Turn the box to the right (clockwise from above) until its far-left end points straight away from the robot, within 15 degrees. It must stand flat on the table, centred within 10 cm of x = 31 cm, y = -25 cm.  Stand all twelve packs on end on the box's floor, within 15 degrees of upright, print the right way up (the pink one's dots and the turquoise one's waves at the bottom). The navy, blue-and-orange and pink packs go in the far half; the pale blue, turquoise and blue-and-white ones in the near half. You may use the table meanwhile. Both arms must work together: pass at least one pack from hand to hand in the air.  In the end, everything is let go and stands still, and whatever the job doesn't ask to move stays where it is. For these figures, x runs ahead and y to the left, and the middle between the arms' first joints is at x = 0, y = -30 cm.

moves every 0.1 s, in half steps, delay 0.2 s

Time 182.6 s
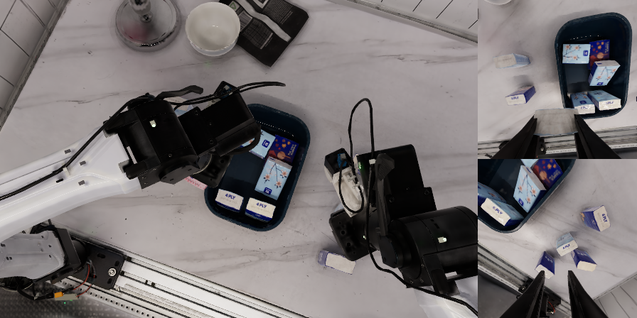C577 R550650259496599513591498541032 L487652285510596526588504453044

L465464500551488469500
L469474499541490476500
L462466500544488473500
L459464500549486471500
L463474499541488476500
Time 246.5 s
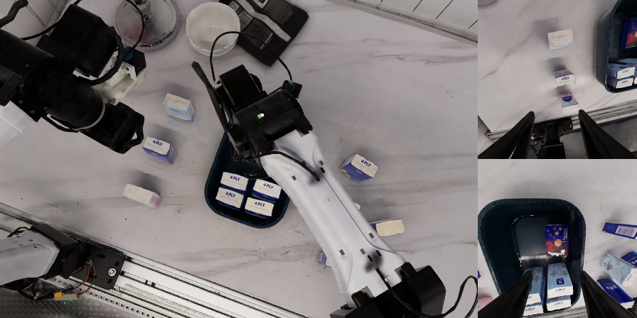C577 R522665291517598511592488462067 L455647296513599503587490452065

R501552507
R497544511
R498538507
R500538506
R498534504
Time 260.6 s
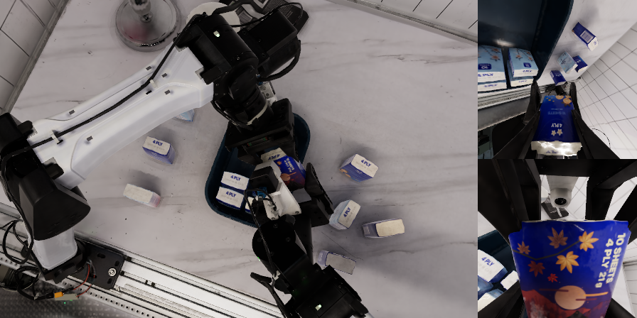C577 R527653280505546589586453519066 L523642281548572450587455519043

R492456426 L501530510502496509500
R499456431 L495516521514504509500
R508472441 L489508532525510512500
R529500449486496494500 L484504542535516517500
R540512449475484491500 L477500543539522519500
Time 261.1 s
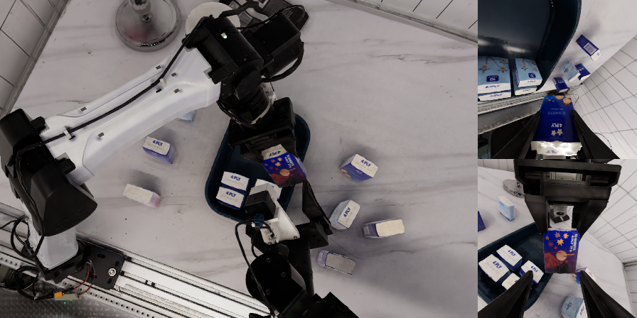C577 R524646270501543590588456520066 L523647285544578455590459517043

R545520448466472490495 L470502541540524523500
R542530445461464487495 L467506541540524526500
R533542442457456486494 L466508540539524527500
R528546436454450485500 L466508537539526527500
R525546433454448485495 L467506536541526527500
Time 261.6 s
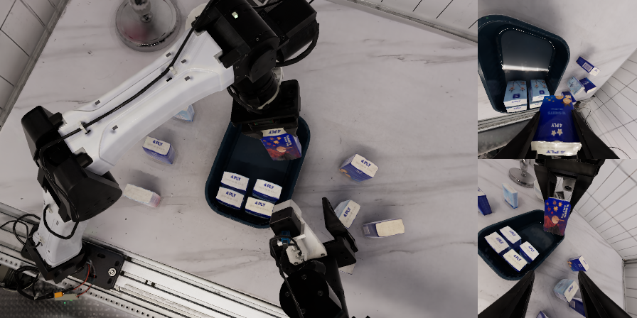C577 R534646262494556583584458535060 L522647296532591473594466498043

R521542431454446488500 L467504536541526527500
R517536430455444490495 L469502540541526527500
R514524433458442493500 L471502543543526526500
R511514433461442496495 L471504546541526527500
R511512433462440497500 L473506547541526527500
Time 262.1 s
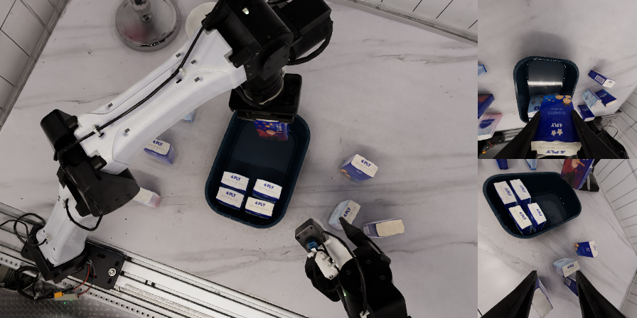C577 R544655253485578561571466562053 L518648304517598494596482480043

R510514431460440498495 L483516535529522525500
R510514431462440500500 L489522524516516520500
R498508445472450502500 L494520511506510516500
R495502447477454502500 L493512501504508510500
R495498453481460504500 L492498497503506506500
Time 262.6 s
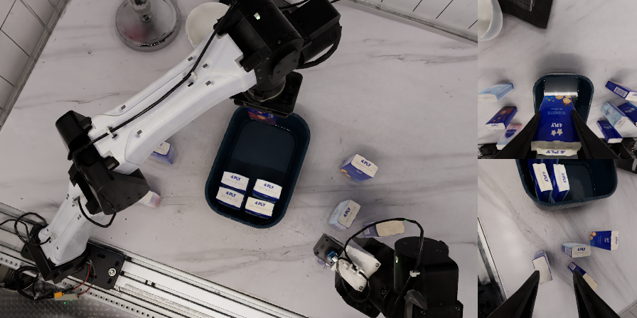C577 R552659244477591535554482582047 L516652311505600508595497469043

R499496460481464504500 L493492495503506506500
R500498465484470504500 L495488494503506503500
R493494471488474505500 L496490496503506503500
R488496478493480507500 L495496494501506504500
R484498485495486507500 L495496494
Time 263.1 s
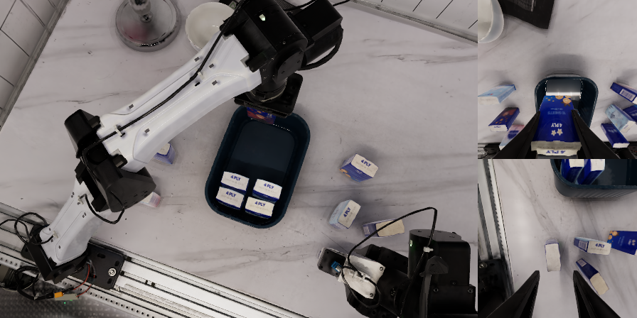C577 R554661239474594521539490591047 L516652311504600509595499468043

R483502491498490507500 L497496497
R482506492498490507500 L499496499
R483510491497492508500 L499496499
R483508491497492508500
R483504491497492508500
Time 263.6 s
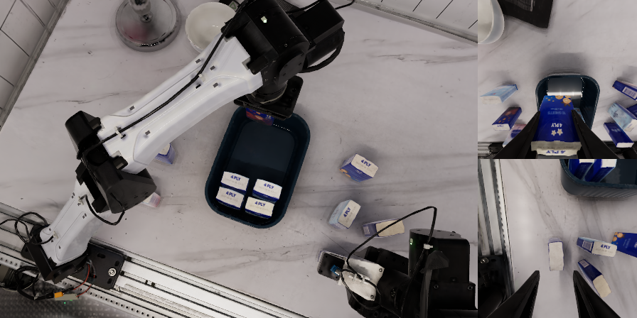C577 R554663238474595519537492593047 L515652310503600509594501466042

R483500491498492507500
R483500488497492508500
R483498488497492508500
R483498488497492508500
R486500488497494506500
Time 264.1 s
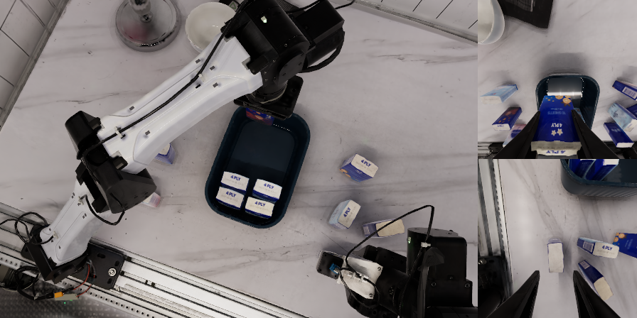C577 R553663238473594519536492593047 L515652310502600509594501466043

R491500490498496504500
R495500491
R497498494
hold
hold
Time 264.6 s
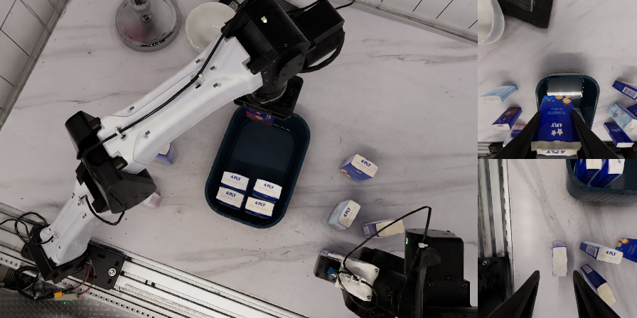C577 R551663237470594517534494594047 L515652310502600509594501466043

hold
hold
hold
L496500501499500499500
L494502505497500497500
L494498508496500496500
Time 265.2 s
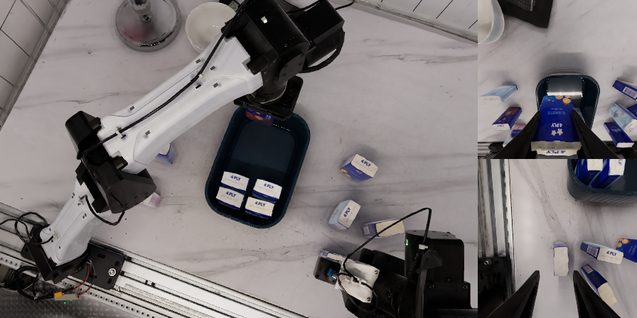C577 R551663237470594517534493594047 L515652310502600509594501466042

L498488515498500489500
L504484513499500487500
L502484514500500489500
L509508516502498487500
L511536515503500489500
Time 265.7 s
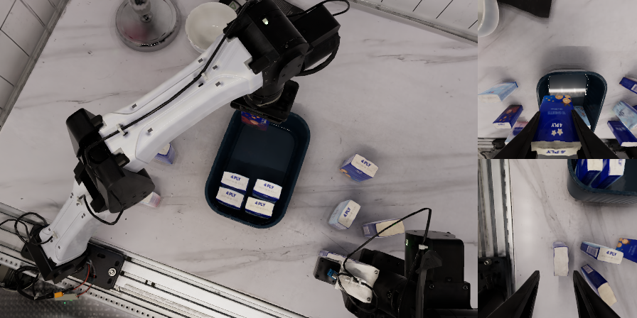C577 R551663237470594517534493594047 L513654309499600505594502465042

L515558519505498487500
L524560526508498482500
L533536532511498479500
L536524533511498479500
L536516533511498479500
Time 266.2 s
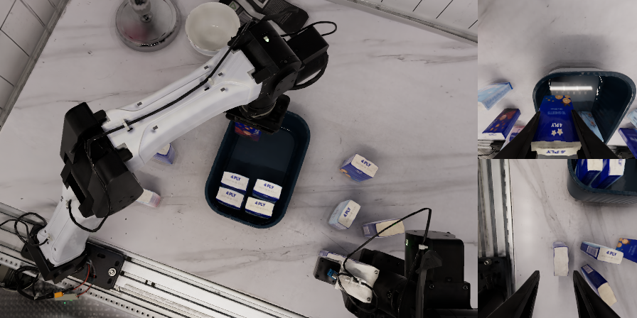C577 R551663237470594517534493594047 L510668307495600501593505464042

L529522528506498483500
L522512524506498486500
L522510524505498487500
L519514521503498492500
L516518518502498493500
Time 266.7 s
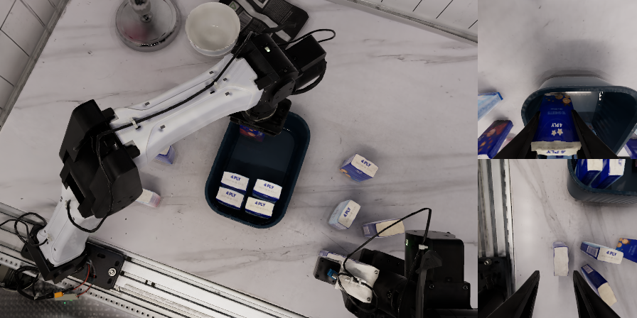C577 R551663237470594517534493594047 L513672308499600504593502464042

L515520516500498494500
L515524516
L515530513499498496500
L515536513499498499500
L514540512
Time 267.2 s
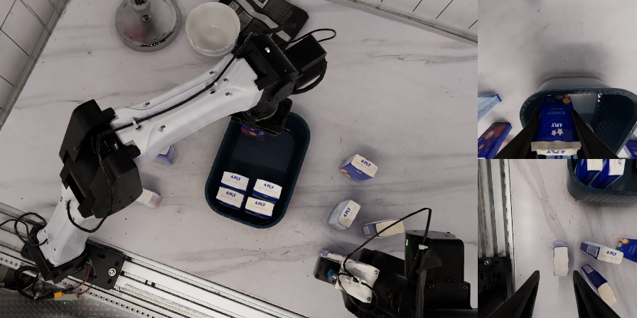C577 R551663237470594517534493594047 L513672309500600504593502464042

L514536512
L514526515
L514520515
L512520516
L514520515
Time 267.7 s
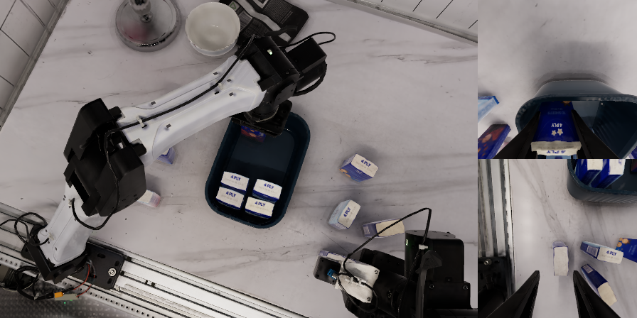C577 R551663237470594517534493594047 L513674309498600503593503464042

L514520515
L512518510
L509512510
L507502507
L505500506
L503500506
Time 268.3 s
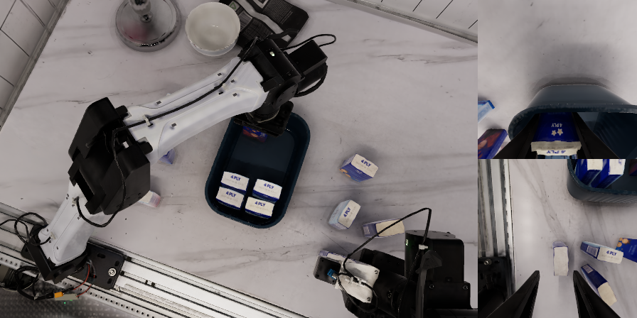C577 R551663237470594517534493594047 L514677309499600503593502464042

hold
hold
hold
hold
R498504504496498501500 L499500499499500501517
R497508508493498501500 L499500499499500501517
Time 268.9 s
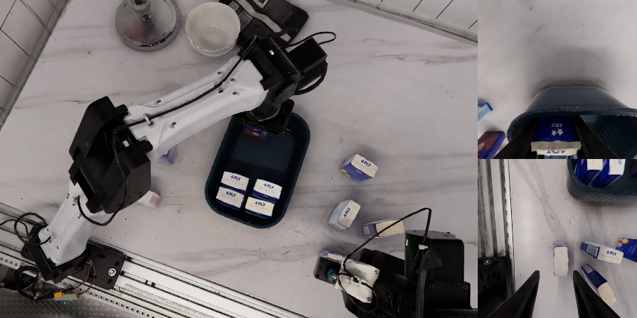C577 R551663237470594517534493594047 L515677310500600503594501465042

R497508511491496502500 L499470499499500501511
R495506513494496503500 L496440498
R495502513 L494432497
R489514515496496504500 L488428492
R485526516493496504500 L481434485494500508500
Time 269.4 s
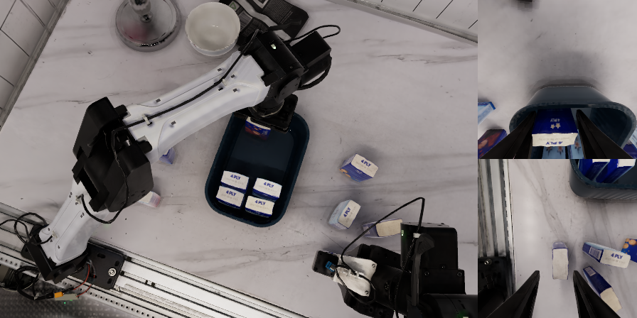C577 R551665238470594513534498594047 L518670312503600505594499465058

R480542516496496504500 L471444480494500508500
R477550513 L461454479495500510500
R477552508 L432476468495500510500
R481546506 L412476464
R485538511 L407468467507500499500
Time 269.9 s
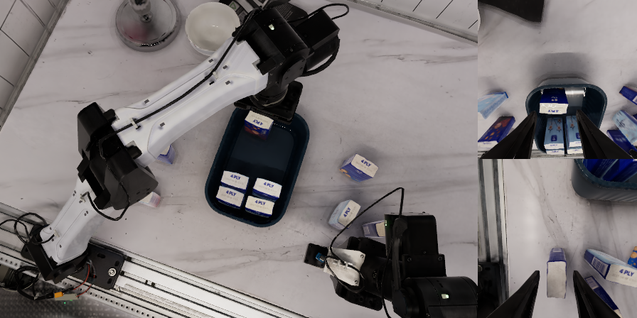C577 R548672240469595509531501595047 L515663310500600503594501465058

R490526507 L422454480516500488506
R494516503 L430458486519502485506
R496510498 L433470486516502488500
R496510496 L430478486516504491500
R496510493 L426482484516504491500
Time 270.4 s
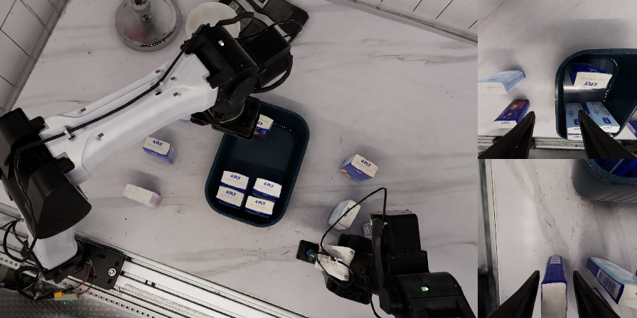C577 R547676242469594511532499595047 L495661303498600503595502468064

R498510491494500503500 L423482481516504494500
R498508491 L421480483516504494505
R497506494 L421480483516504494505
R499502496 L422484480514504495500
R499500499499500501466 L419488477514504495500
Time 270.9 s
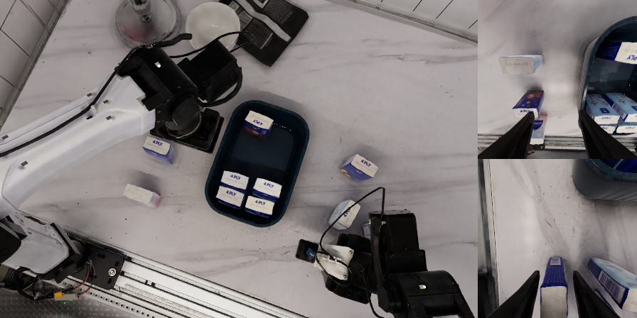C577 R547677241469594510532501595047 L479661298501600507595502469068

R499500499499500501466 L417490478514504495500
R499500499500500500482 L422494480513504496500
R500470500500500500495 L449502489511506498500
R500440500 L476510498509506498500
R500422500 L493518501507506499500
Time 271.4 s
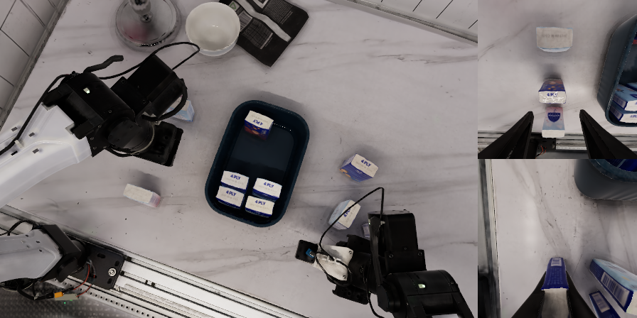C577 R546677241468594509532502595018 L463660293503599512596500471068

R500406503503500500506 L497512503506506500500
R500406494 L496504501506504500500
R499414496 L496498501506504500500
R496422501 L494500500
R488432519 L493500498
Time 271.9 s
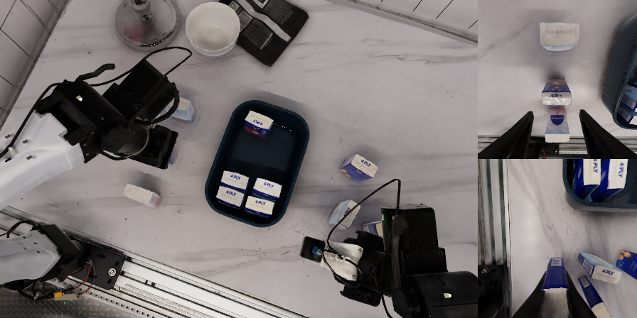C577 R546661243468594511532499595017 L463662294504599513595500469068

R481438539 L493500498
R478440553 L494498497
R484454542 L496496498
R484460545 L499494499
R480466552 L500496500
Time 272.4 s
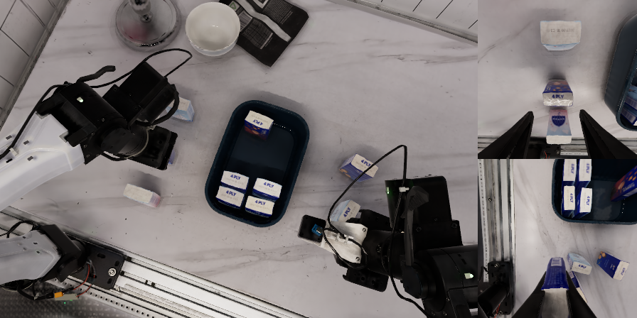C577 R543649252467594510531501595017 L462663294503599514595501468068

R475462570499504499500
R482470554
R482478554
R481484561
R473486580
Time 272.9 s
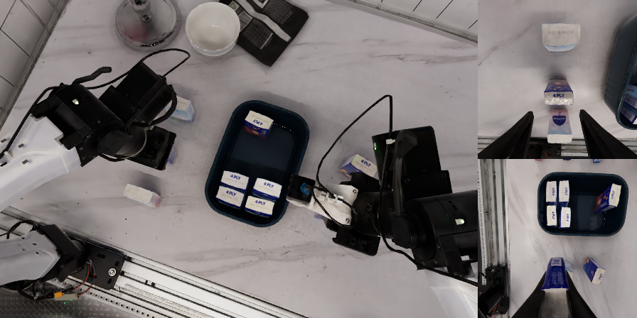C577 R539645263467594509532502595017 L462662294504599515595501468068

R479490563
R482492560
R479490566
R474490584503504497500
R479494563
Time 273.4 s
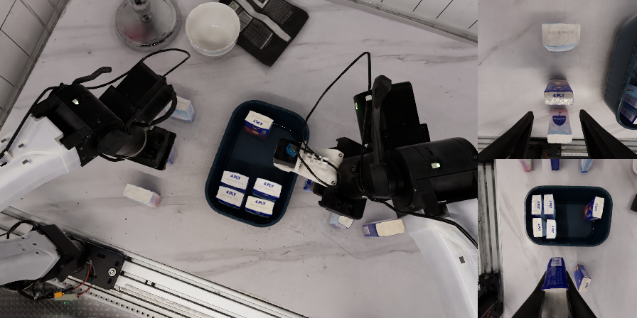C577 R534644277467594509533503595017 L462662294504599515595501468068

R482500557
R482502563
R476506580
R482508560
R484518547
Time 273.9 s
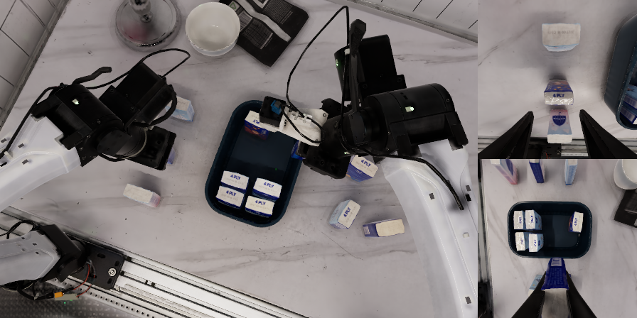C577 R529645293466594510534502594017 L462662294504599515595501468068

R487518539
R487518545
R488520541
R492516532502502496500
R493510528502502496500
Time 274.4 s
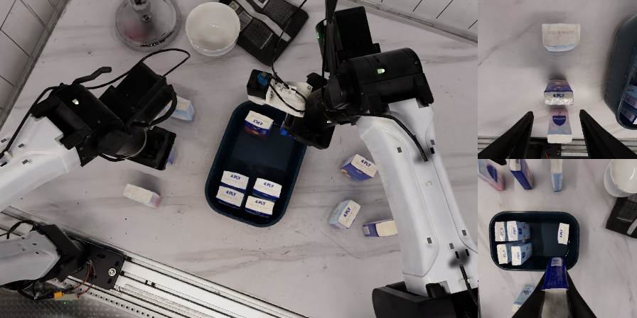C577 R526650302466594509534503594017 L462662294504599515595501468068

R496506520503502494500
R497508514503502494500
R500512508
R500518508
R500524508
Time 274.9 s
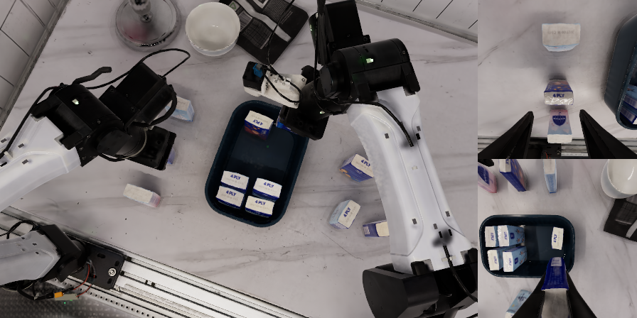C577 R524651305466594509534503594017 L462662294504599515595501468068

R500524508
R500514511
R501508510
R501506510
R501506507
